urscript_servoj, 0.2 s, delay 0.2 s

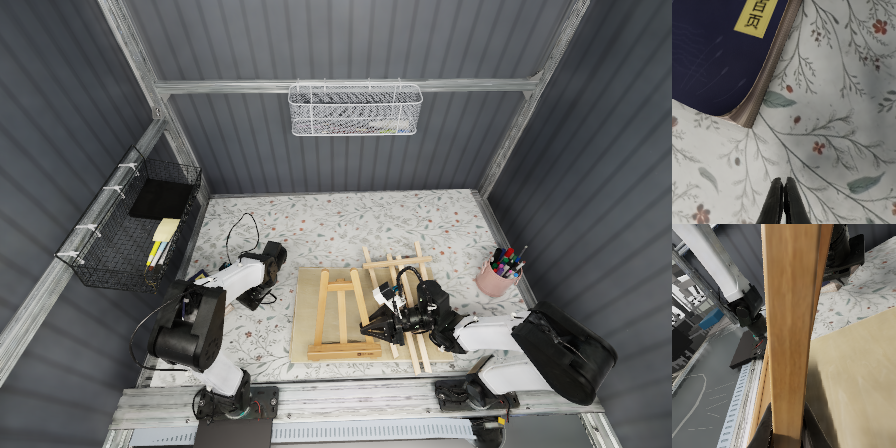R joints 36 78 13 46 -56 12, 139 -24 126, -8 98 -19, 87 -2 -50, 14. L joints -15 92 51 -47 -29 -78, 274 314 47, 14 46 -88, 89 -44 -8, 0. Camera -130 55 876, 64 -1 -77, -3 -100 -1
servoj([0.6252, 1.3687, 0.2230, 0.7998, -0.9819, 0.2120]) # right
rq_move(216) # right
servoj([-0.2691, 1.6060, 0.8952, -0.8274, -0.5105, -1.3584]) # left
rq_move(255) # left

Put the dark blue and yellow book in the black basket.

rq_move(255) # right
servoj([-0.2299, 1.6913, 0.8941, -0.7062, -0.6771, -1.4679]) # left
